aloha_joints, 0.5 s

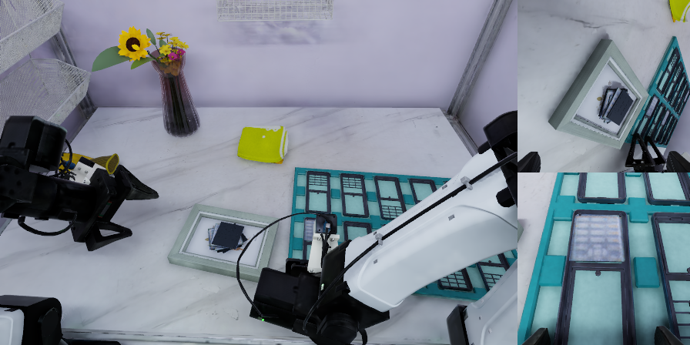R joints 79 91 29 -20 53 78, 173 -117 25, 79 -7 -61, -7 -100 3, 69. L joints -1 49 32 -42 33 -45, 209 206 125, 42 -56 -72, 40 -60 70, 85. Camera -148 -32 558, 73 5 -68, 5 -100 -2
[-0.021, 0.853, 0.564, -0.732, 0.568, -0.789, 0.89, 1.375, 1.580, 0.507, -0.346, 0.921, 1.356, 0.72]

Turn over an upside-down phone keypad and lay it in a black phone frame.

[-0.021, 0.853, 0.564, -0.732, 0.568, -0.789, 0.89, 1.375, 1.520, 0.558, -0.438, 0.949, 1.377, 0.74]
